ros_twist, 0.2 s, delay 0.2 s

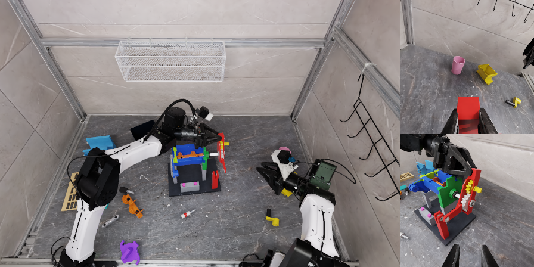R 288 -287 217, 65 72 -24, 74 -67 -1, 24. L 426 -138 215, 6 -98 -20, -95 -11 28, 22. Camera -115 -77 873, 65 1 -76, 1 -100 0

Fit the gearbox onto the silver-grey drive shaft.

right_twist: {linear: {x: 0.000, y: 0.000, z: 0.000}, angular: {x: 0.00, y: 0.00, z: 0.00}}
right_gripper: {position: 0.024}
left_twist: {linear: {x: -0.002, y: 0.015, z: -0.001}, angular: {x: 0.00, y: 0.00, z: 0.00}}
left_gripper: {position: 0.000}
